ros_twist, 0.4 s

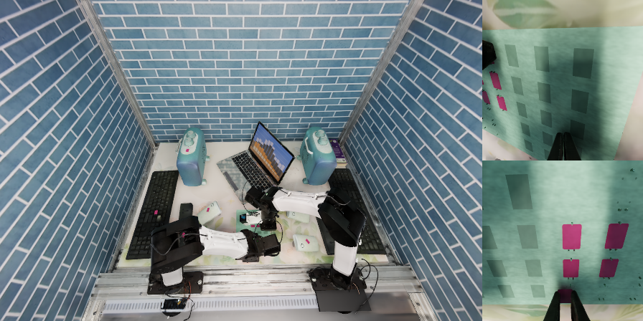R 213 -56 19, -1 -2 -100, 100 -2 -1, 11. L 136 19 15, 41 -5 -91, -91 -1 -41, 0. Camera -129 64 884, 64 -1 -77, -2 -100 0

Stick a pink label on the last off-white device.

right_twist: {linear: {x: -0.016, y: -0.028, z: 0.087}, angular: {x: 0.09, y: 0.04, z: -0.24}}
right_gripper: {position: 0.000}
left_twist: {linear: {x: 0.002, y: 0.002, z: 0.002}, angular: {x: 0.00, y: -0.01, z: 0.00}}
left_gripper: {position: 0.000}
